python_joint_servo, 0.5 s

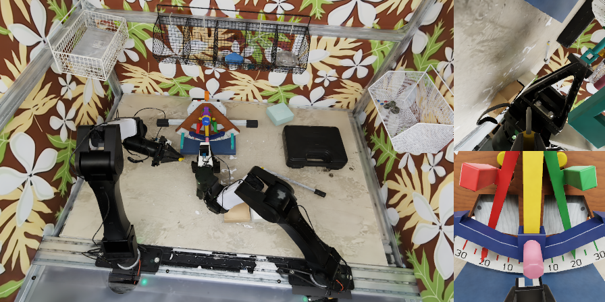R joints 59 139 74 67 55 -2, 391 100 89, 100 9 0, 9 -100 2, 20. L joints 7 118 77 -66 66 -15, 340 195 92, -2 -92 -39, 56 -33 76, 11. Camera -158 2 876, 57 2 -82, 8 -100 3
right.servo_j([1.035, 2.430, 1.289, 1.167, 0.960, -0.041])
right.gripper.move(0.020)
left.servo_j([0.126, 2.067, 1.341, -1.150, 1.158, -0.255])
left.gripper.move(0.011)

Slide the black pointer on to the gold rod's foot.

right.servo_j([1.035, 2.431, 1.291, 1.172, 0.963, -0.033])
right.gripper.move(0.017)
left.gripper.move(0.000)
